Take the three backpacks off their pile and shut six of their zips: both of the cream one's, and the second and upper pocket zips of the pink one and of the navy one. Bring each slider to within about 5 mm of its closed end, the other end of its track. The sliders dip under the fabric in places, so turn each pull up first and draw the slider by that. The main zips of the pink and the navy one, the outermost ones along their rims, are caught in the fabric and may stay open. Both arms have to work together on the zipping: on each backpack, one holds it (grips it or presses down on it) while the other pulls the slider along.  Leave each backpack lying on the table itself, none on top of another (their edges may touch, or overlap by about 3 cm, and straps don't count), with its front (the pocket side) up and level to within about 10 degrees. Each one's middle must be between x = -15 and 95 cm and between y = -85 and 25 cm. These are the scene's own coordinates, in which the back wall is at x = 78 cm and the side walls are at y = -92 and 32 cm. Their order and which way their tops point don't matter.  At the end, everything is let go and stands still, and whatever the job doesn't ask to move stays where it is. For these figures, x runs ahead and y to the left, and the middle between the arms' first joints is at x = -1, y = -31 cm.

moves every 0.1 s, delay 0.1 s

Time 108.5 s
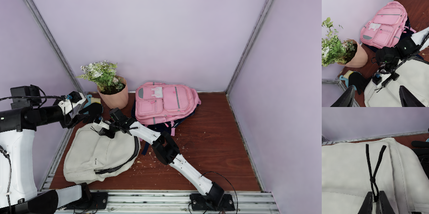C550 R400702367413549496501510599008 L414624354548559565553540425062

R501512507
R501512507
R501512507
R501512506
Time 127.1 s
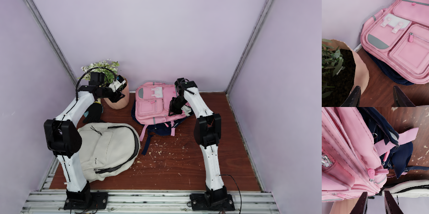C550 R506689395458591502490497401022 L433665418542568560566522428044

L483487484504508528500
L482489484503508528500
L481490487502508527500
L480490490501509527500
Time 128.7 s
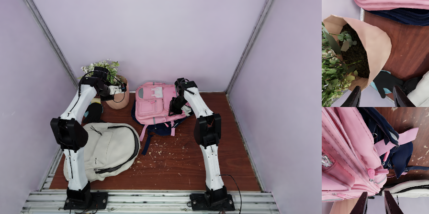C550 R506689395458591502490497401022 L416667418497585553516552416044

L496511500495504507500
L498509499496503505500
L499508498497502503500
L500507498497501502500
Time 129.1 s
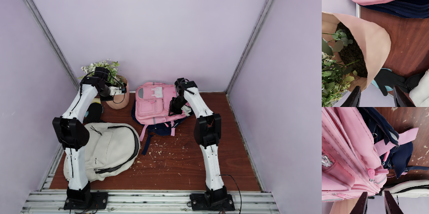C550 R506689395458591502490497401022 L415669418494586551511551415044

L501507498497501502500
L501507499497501501500
L501507498497501501500
L501507498497501501500
L501507499497501501500
L501507499497501501500
L501506499497501501500
L501507499497501501500
L501507499497501501500
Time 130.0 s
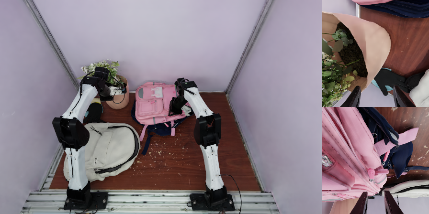C550 R506689395458591502490497401022 L415668418494586551511551415044

L501507498497501501500
L501508498497501501500
L501508498497501501500
L501507498497501501500
L501508498497501501500
L501508498497501501500
L501507498497501501500
L501507498497501501500
L501508498497501501500
L501507498497501501500
L501507498497501501500
L501508498497501501500
L501507498497501501500
L499509500497502501500
L498511502497504502500
L496513503497505501500
L497515504497505501500
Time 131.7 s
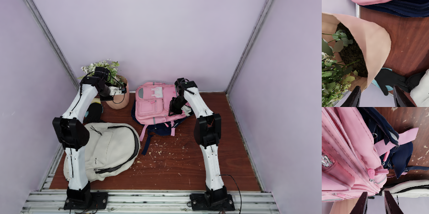C550 R506689395458591502490497401022 L415669418494586551509551415044

L497516505497505500500
L497518506497505500500
L498519506497505499500
L499518505497505499500
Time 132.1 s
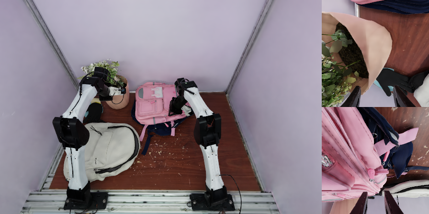C550 R506689395458591502490497401022 L414670420494586551505551414044

L501519504497504499500
L502520504497503499500
L502521504496503499500
L502522504496502499500
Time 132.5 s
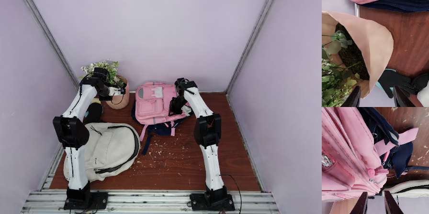C550 R506689395458591502490497401022 L413671421495585552504552415044

L501522505496502499500
L501518504497502499500
L501518504498502499500
L501518505498502499500
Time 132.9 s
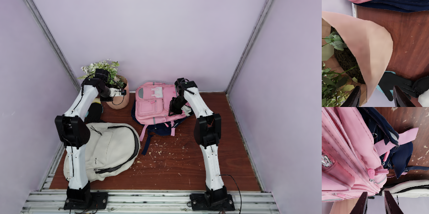C550 R506689395458591502490497401022 L414674422495586551503551414044

L501518504497502498500
L501518504497501498500
L501519505497501499500
L501517505497501499500
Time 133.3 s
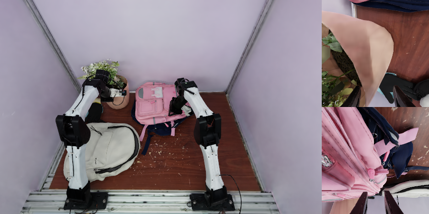C550 R506689395458591502490497401022 L414676424495586551503551414044

L501515503498501499500
L501511502
L501508502
L501508500
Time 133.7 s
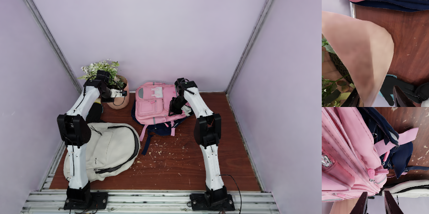C550 R506689395458591502490497401022 L414678425495586551503551414044

L501509499497501499500
L500509499497501499500
L500509499497501499500
L501509499497501499500
L501509499497501499500
L501509499497501499500
L500509499497501499500
L501509499497501499500
L501508499497501499500
L501507499498501499500
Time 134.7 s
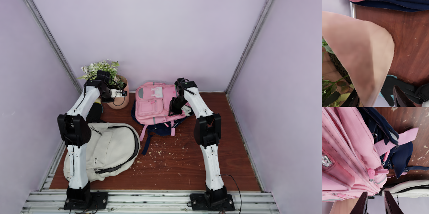C550 R506689395458591502490497401022 L414679425495586551503551414044

L501506499
L501505499
L501505499
L500505499
L500505499
L501505499
L501505499
L501505499
L501505499
L501505499
L500505499
L500505499
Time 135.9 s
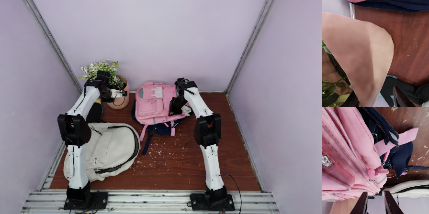C550 R506689395458591502490497401022 L414679425496586550503551414044

L500505499
L500505499
L500505499
L499504496
L499502494
L497502491498502500500
L496497491500504500500
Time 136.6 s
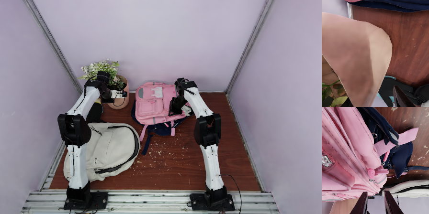C550 R506689395458591502490497401022 L414681424496587549503549413044

L494495489500506500500
L493492486499507500500
L492491483498508500500
L491491481497508501500
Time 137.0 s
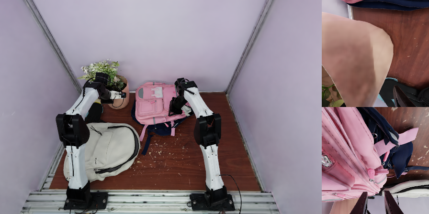C550 R506689395458591502490497401022 L413682425500586551500551414044

L492491482497506501500
L492491481497505501500
L491491480497506501500
L491491480497505501500
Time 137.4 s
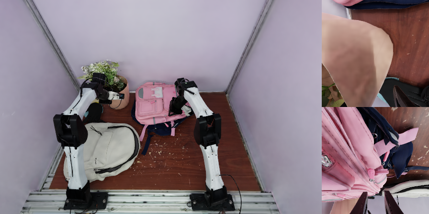C550 R506689395458591502490497401022 L411682424503586551494551415045

L492491482497503501500
L494491483497501501500
L495492484497500501500
L495492484497499501500
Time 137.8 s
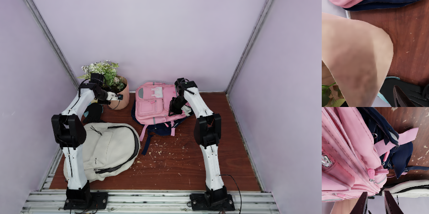C550 R506689395458591502490497401022 L411681423505586551491552415045

L495492483497499501500
L495492483496499501500
L495492483496499501500
L495491484497499501500
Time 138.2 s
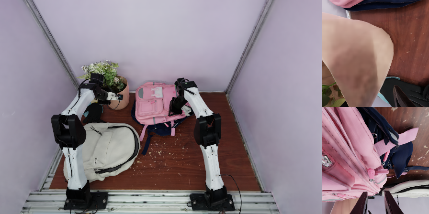C550 R506689395458591502490497401022 L411681423505585552491552415045

L495491484497499501500
L495491484497499501500
L495492484496499501500
L495492484496499501500
L495492485497499501500
L496492486497499501500
L496492486497499501500
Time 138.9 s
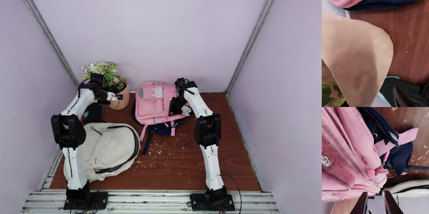C550 R506689395458591502490497401022 L410681423505586551490552415045

L496492487497499501500
L496492487497499501500
L496492487
L496492487
L496492487
L496492487
L496493489
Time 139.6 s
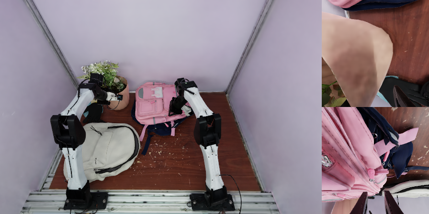C550 R506689395458591502490497401022 L410681422505586551490551415045

L497494491
L497496493
L498497495
L498497496
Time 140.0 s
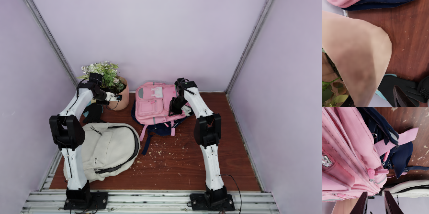C550 R506689395458591502490497401022 L410680421505587550490550414045

L498497496
L495497495499502501500
L492497494499505501500
L489497493499507501500
L488497494500508500500
L487498494500509500500
L486498495500509501500
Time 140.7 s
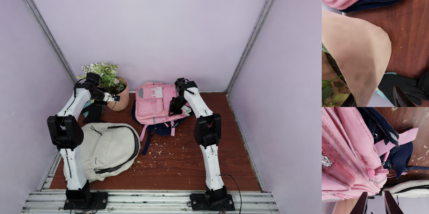C550 R506689395458591502490497401022 L408679419509587549484550415045

L486499496500509501500
L486500496500508501500
L488500497500506501500
L488500497500505501500
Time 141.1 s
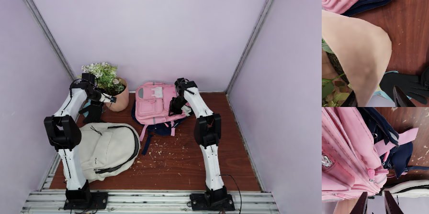C550 R506689395458591502490497401022 L405679418514586548477550417045

L487500497499505502500
L488500497499505502500
L487500497499505502500
L486501497499506501500
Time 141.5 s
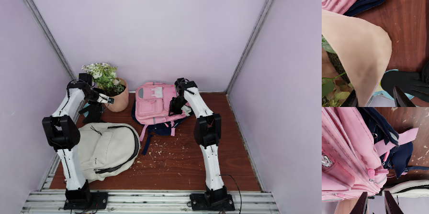C550 R506689395458591502490497401022 L403679418517586548472550418045

L488502498499505501500
L490502500499503501500
L493503501
L494504502
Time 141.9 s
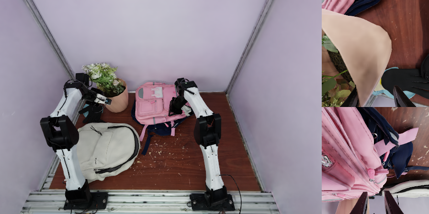C550 R506689395458591502490497401022 L402678416519586547467550420045

L495505502
L495505502
L495505502
L495505502
L495505502
L495505503
L495505503
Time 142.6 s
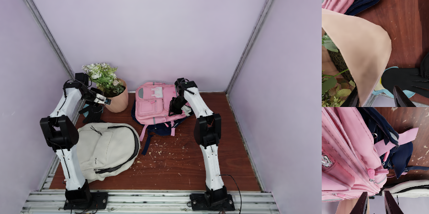C550 R506689395458591502490497401022 L401677416519586547467550420045

L496505503
L496506503
L496506504
L496507504
L496507504
L496507504
L496507504
L496507504
L496506504
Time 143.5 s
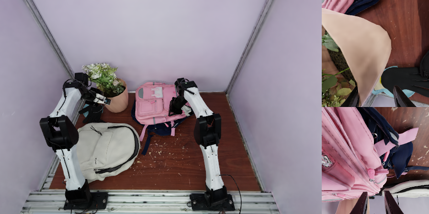C550 R506689395458591502490497401022 L401677416519587546467550420045

L497507503
L497507503
L497507503
L497507503
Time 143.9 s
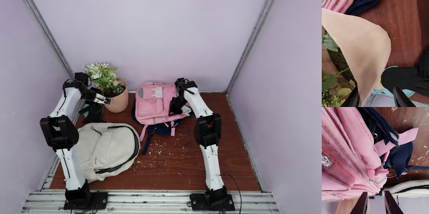C550 R506689395458591502490497401022 L401677416519587546467550420045

L497507503
L497507503
L498503502
L500499502
L502494500
L503491500500500500500
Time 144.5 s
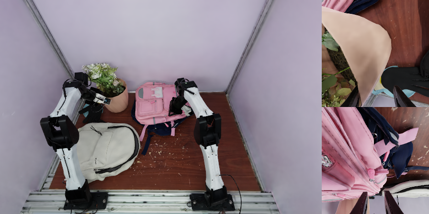C550 R506689395458591502490497401022 L401677417519587546467549420045

L503485499
L503480499
L505476499
L508475500
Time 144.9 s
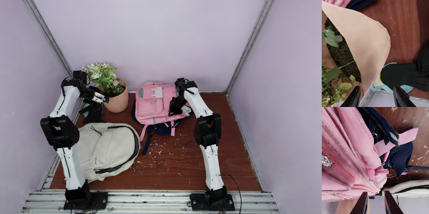C550 R506689395458591502490497401022 L399674416517588545467548419045

L504476488500501497500
L498477477498500497500
L499475467497497495500
L504464462499495493500
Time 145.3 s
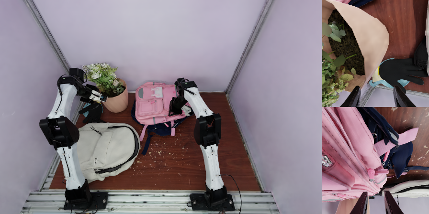C550 R506689395458591502490497401022 L396671414516589542470545416045

L521454462502490489500
L534449465504486486500
L543453470504482483500
L550459475504481482500
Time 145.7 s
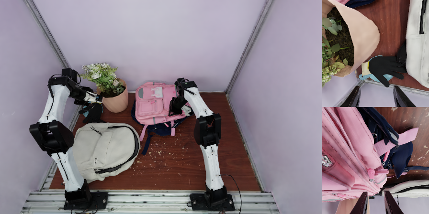C550 R506689395458591502490497401022 L395663403515590541484543411045

L551464478503480480500
L548466480504478480500
L544465480504477479500
L542465479505477479500
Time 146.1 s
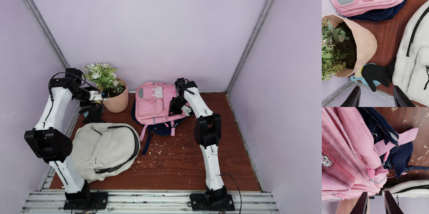C550 R506689395458591502490497401022 L407657395520589542508541409045

L540465479505478479500
L539466478505478479500
L537468478504478479500
L535469477504478479500
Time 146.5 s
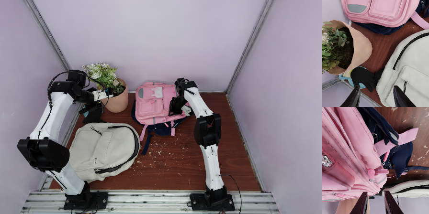C550 R506689395458591502490497401022 L416652387524586545535536413045

L526474485505484483500
L524475486505486484500
L522477487505487485500
L524478485505488485500
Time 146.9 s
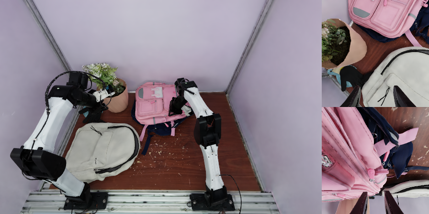C550 R506689395458591502490497401022 L422649381526584548554528421045

L520478488506492488500
L517477491507493489500
L516479492506494490500
L517482491506495490500
